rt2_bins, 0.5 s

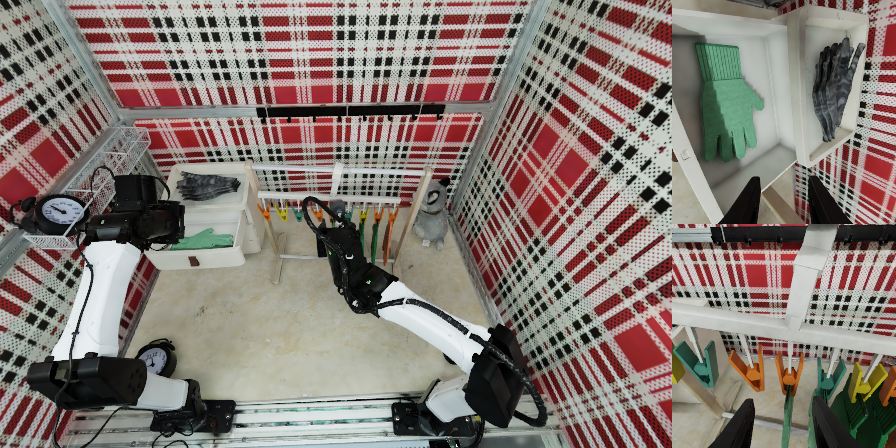R 376 -49 335, 97 17 -16, 17 -99 -1, 41. L 384 352 331, 72 11 -69, 69 -5 72, 32. Camera -122 -62 885, 67 1 -75, 1 -100 0

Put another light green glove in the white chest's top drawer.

0 128 128 128 128 128 128 135 133 85 129 178 89 91 163
